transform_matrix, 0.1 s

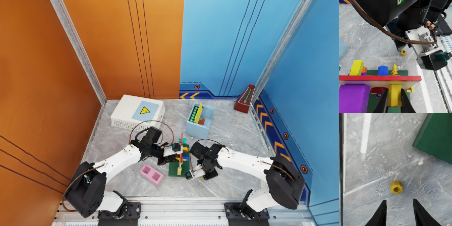R 162 -121 55, 2 0 -100, 93 35 1, 41. L 204 30 144, -5 -81 -59, -100 7 0, 18. Camera -127 61 900, 64 0 -77, 0 -100 0
right matrix: -0.355 0.935 0.016 0.162 0.935 0.355 -0.003 -0.121 -0.008 0.014 -1.000 0.055; gripper: 0.041
left matrix: -0.041 -0.998 -0.055 0.204 -0.584 0.068 -0.809 0.030 0.811 -0.001 -0.585 0.144; gripper: 0.018

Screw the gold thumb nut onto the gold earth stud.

right matrix: -0.355 0.935 -0.001 0.159 0.935 0.355 -0.012 -0.124 -0.011 -0.005 -1.000 0.054; gripper: 0.042
left matrix: -0.041 -0.998 -0.055 0.204 -0.583 0.068 -0.810 0.030 0.811 -0.001 -0.584 0.144; gripper: 0.000
